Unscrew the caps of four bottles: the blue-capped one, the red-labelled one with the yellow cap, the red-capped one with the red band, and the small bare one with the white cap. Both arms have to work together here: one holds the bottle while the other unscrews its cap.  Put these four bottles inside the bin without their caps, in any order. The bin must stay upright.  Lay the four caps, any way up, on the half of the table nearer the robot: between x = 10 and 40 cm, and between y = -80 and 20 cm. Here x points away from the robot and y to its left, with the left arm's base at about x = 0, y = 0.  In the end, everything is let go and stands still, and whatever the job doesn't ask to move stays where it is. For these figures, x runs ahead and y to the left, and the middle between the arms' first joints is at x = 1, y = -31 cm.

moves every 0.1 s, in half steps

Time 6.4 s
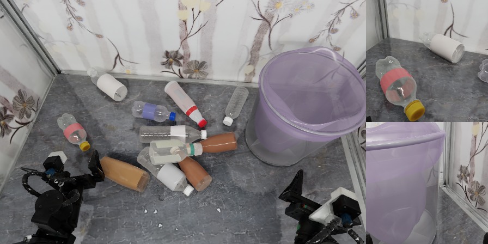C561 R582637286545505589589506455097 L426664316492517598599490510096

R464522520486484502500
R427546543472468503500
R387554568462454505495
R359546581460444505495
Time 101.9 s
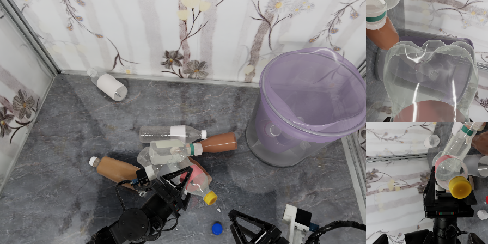C561 R525629266441529576516596476069 L508650295569505572485403521057

R488518534500510502500 L500404498520498467490
R498494520507508505500 L500412496519498470490
R503488510509506505500 L501422494517500474490
R505486505509506505500 L501426494515500476490
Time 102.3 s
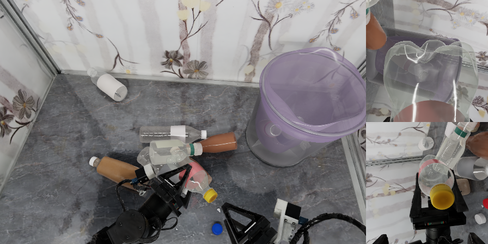C561 R524632269443531576516595474069 L507646296568499573479404517057

R505490505506504503500 L500434496514500480490
R505492505506504503500 L502444496512502484490
R504496503506504501500 L502454496509502487490
R504500502 L503472496505502491490
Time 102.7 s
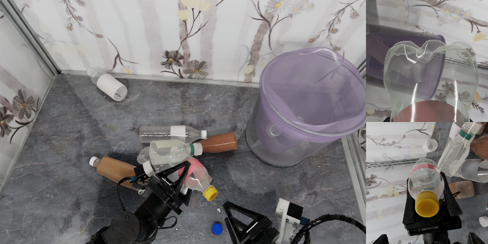C561 R524631269444528578514596476069 L507639296567490573472405513057

L503490496
L504502498
L502506500
L500506502
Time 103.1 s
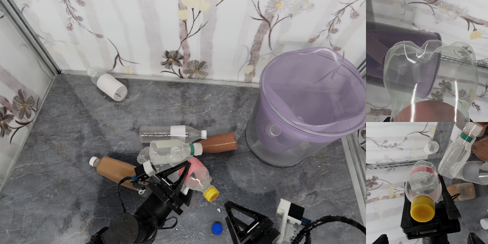C561 R525631269445527579514596477069 L508638295568488573471405512057

L500506502
L502506502
L500504502
L500506502
L500506500
L502506500
L502506500
R488500518500498502500 L500506500
R479500531502498504500 L500506500
R479496531 L500506500
R478498531 L500504500
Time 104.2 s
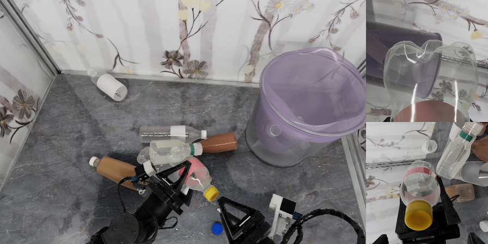C561 R522633272444529578515596476069 L508638295568489573471405512057

R483490528505498505500
R485484528507500505500
R487486528505500505500
R487484524505500505500
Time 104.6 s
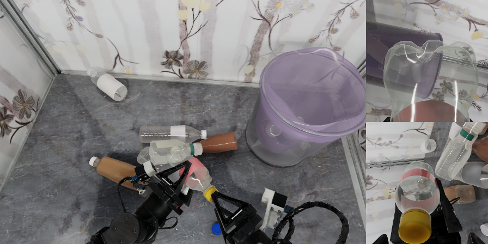C561 R519635275444529577516596476069 L508639295568489573472405513057

R489480524505500505500
R489478524505500505500
R489478524505500505500
R490472521507500507500
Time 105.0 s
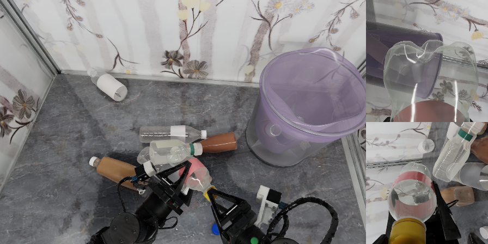C561 R518637277444530577516595475069 L508639295568489573472405513057

R494468517507500507500
R496466515507500507500
R497468512507500507500
R497470512505500505500
